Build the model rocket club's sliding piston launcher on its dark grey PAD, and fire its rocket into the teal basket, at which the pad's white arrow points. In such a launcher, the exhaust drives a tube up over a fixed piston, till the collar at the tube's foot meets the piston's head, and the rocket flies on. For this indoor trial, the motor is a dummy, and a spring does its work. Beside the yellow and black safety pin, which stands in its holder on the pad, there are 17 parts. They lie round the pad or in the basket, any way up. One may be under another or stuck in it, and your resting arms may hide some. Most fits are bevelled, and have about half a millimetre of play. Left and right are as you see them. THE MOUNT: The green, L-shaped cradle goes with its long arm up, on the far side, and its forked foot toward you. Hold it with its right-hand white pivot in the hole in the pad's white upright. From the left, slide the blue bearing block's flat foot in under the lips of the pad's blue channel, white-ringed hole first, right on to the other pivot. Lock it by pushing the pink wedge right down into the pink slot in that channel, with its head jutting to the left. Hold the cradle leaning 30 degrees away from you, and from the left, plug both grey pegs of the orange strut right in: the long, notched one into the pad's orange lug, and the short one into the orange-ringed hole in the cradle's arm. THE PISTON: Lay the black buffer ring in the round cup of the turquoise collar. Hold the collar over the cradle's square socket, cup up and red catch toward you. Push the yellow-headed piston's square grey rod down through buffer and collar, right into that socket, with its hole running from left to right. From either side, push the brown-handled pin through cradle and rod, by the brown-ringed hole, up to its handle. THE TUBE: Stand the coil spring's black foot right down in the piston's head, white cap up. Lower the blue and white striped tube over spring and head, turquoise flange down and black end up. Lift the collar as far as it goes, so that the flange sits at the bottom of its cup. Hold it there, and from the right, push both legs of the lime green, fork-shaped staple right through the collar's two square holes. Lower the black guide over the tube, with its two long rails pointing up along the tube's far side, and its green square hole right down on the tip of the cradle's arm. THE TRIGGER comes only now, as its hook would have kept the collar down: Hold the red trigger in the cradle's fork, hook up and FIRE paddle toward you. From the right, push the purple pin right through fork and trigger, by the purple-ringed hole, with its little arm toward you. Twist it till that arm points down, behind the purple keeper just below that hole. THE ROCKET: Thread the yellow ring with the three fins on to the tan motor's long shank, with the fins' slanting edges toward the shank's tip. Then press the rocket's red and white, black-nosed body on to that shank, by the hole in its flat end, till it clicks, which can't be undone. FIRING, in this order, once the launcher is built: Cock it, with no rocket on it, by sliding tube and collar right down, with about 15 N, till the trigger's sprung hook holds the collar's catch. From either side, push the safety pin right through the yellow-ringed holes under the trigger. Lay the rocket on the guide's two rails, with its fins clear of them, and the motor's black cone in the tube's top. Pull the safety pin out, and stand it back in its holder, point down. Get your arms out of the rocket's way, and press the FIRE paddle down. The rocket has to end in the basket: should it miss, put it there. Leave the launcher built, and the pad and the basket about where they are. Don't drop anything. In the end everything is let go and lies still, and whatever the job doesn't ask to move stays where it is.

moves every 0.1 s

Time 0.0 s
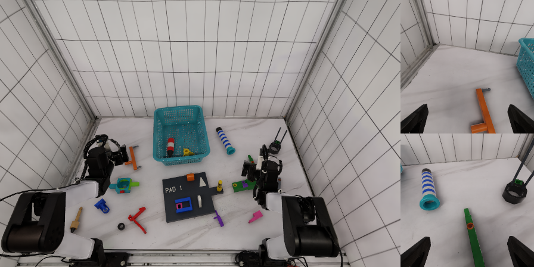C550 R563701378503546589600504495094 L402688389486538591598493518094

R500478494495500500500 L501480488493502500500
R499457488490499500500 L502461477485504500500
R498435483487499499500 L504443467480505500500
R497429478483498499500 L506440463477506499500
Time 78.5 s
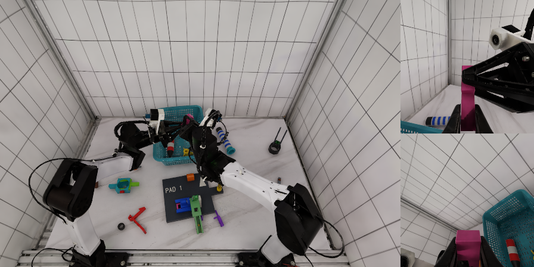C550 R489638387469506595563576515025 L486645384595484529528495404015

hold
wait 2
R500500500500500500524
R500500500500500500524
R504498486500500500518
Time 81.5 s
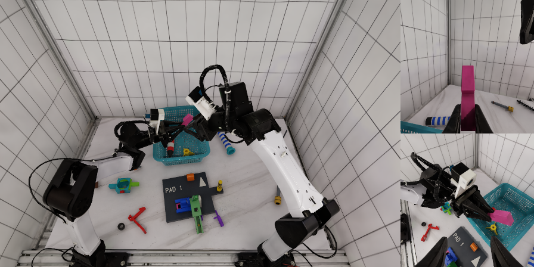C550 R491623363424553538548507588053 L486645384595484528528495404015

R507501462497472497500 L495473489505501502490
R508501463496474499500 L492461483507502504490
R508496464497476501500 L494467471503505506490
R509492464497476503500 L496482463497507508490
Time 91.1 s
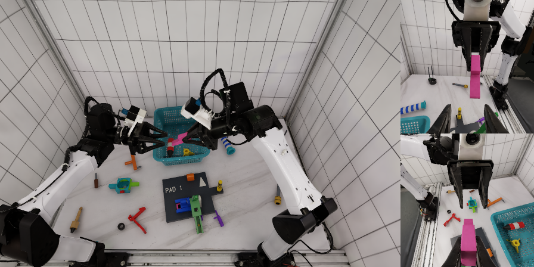C550 R487622348413549507512508599015 L474628352600506492493491401037

R488523463493499487490 L504493528498489509500
R493518469494500488490 L504502526496490508500
R500516469496502487490 L504508524495489510500
R503518468496503485490 L504508521496490512500
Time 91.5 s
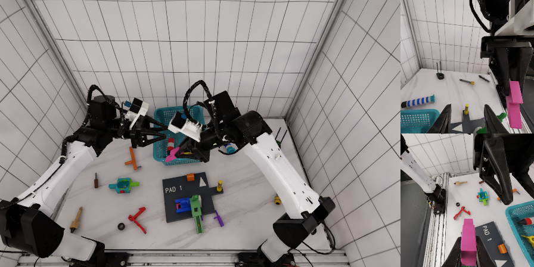C550 R482629337419559499509514599015 L474626358599514500502490401037

R503521460496502483490 L505504522497489514500
R504517468497502486490 L503503518498491511500
R509519470498503485490 L500508515498492513500
R511522470500503483490 L499512513497492515500
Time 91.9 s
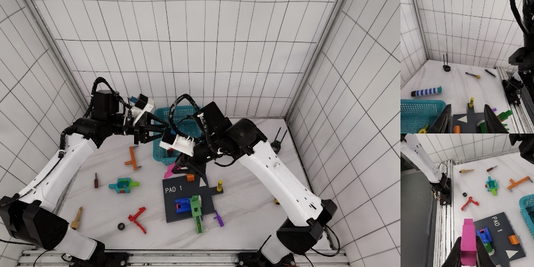C550 R480633328426568496509516598015 L475626361597524506509490401037

R511524463500502481490 L499511513498493516500
R513528462502500478490 L499509510498494512500
R516531467504501476490 L499509507498496508500
R517527479504502480490 L499507507498497505500
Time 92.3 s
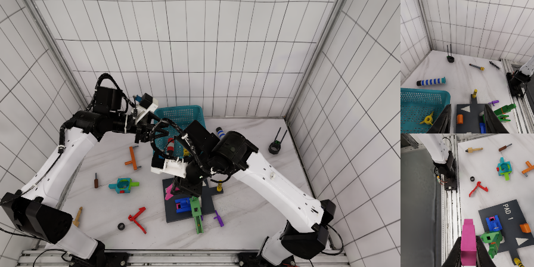C550 R480642313442581492507514599015 L475629363593535510514490401037

R515532488507501479490 L501503507499497503500
R513536495509499478490 L502500508
R506543502510496477490 L502498508
R500549509510494476490 L501497507
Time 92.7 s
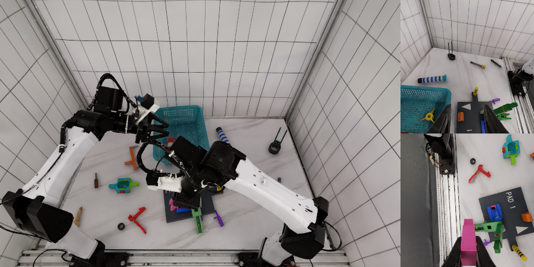C550 R481649310455589496506508600015 L475630364592537511515490402037

R499546516509495479490 L501498505
R498543520509494482490 L500498503
R498539522508492485490
R495539524508491486490
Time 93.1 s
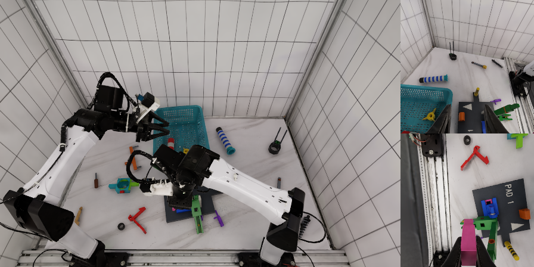C550 R479662314472596499502502600015 L475630365592538512517490402037

R497532520506492488490
R498534521506492489490
R500535523505492489490
R500540527505492488490
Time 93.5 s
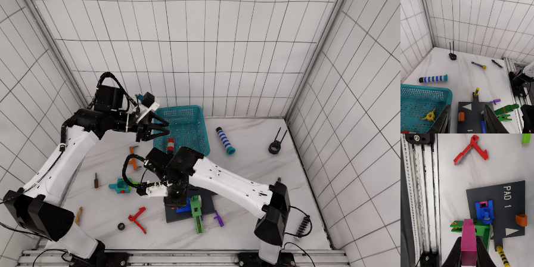C550 R476673320481598500494499600015 L475629365592538512517490402037

R501534522504493489490
R503536521503492489490
R505535520503492489490
R506537521502492489490
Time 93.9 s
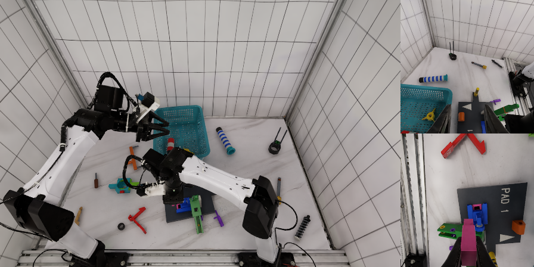C550 R474683326488599500488498599015 L475629365592538512517490402037

R507536519502493488490
R508532514502493490490
R509526510502494492490
R509522507501495493490
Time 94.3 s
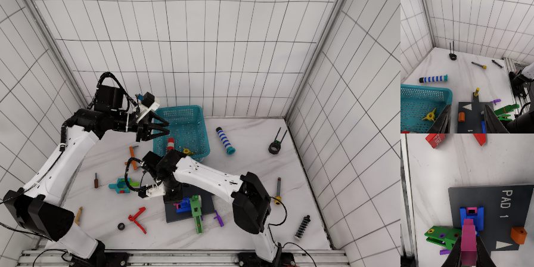C550 R474692329493600500483498599015 L475629365592538512517490402037

R509520507501496493490
R509519506501497493490
R511519505501497493490
R511518504501497493490
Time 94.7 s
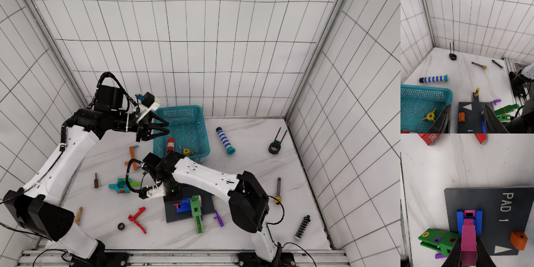C550 R473695330493600501482498598015 L475629365592538512517490402037

R511517504500498493490
R511517505500498492490
R511515504500498493490
R512512502500498493490
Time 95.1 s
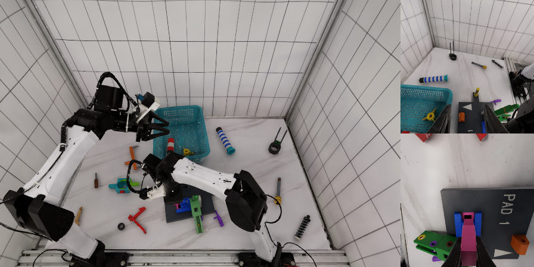C550 R473698331494600500481498598015 L475629365592538512517490402037

R512508501500498493490
R512507501500498493490
R512507501500499494490
R511507501501499494490
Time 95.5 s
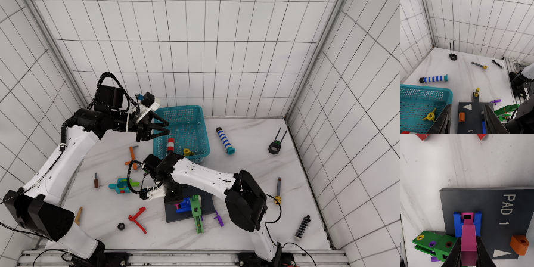C550 R473699332495600501480498598015 L475629365592538512517490402037

R510506501500499494490
R508505500500499495490
R506503499500499497490
R503500499
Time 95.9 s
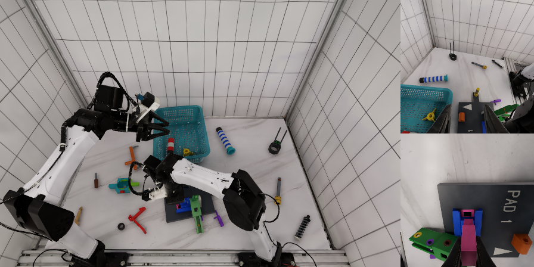C550 R475700332499600501479499598015 L475629365592538512517490402037

R502498499
R501498499
R500497499
R500497499
R499497500
R499497500
R499497500
R499497500
R499497500
R499497500
R499497500
R499497500
R499497500
R499498500
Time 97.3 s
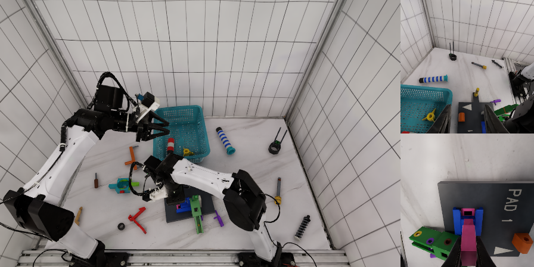C550 R476700332500600501479499598015 L475629365592538512517490402037

hold
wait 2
R500504500
R500507500
R500507500
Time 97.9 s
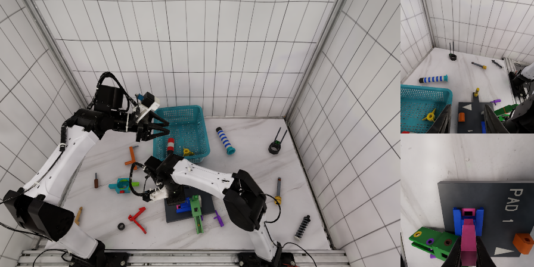C550 R476701332500600501479499598015 L475629365592538512517490402037

R499507501499500500490
R498508501
R499508501
R499511500
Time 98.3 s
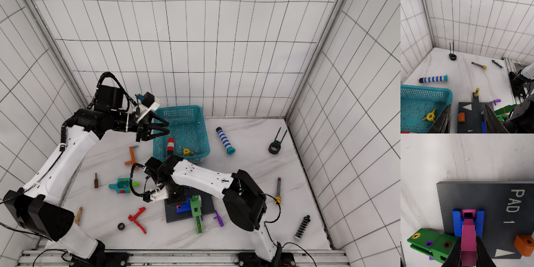C550 R476702332500600501479499598015 L475629365592538512517490402037

R499512500
R499512501
R499509501
R499507501
